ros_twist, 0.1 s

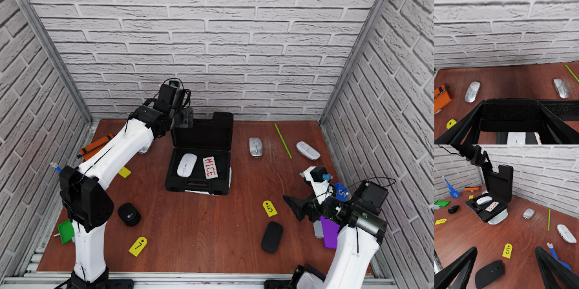R 232 -290 244, 72 56 -40, 61 -79 0, 91. L 519 88 267, 77 -6 -63, -7 -100 1, 75. Camera -119 -43 881, 63 -1 -77, 0 -100 2

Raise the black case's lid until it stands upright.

right_twist: {linear: {x: 0.000, y: 0.000, z: 0.000}, angular: {x: 0.00, y: 0.00, z: 0.00}}
right_gripper: {position: 0.092}
left_twist: {linear: {x: 0.004, y: -0.006, z: 0.014}, angular: {x: -0.03, y: -0.04, z: -0.03}}
left_gripper: {position: 0.090}
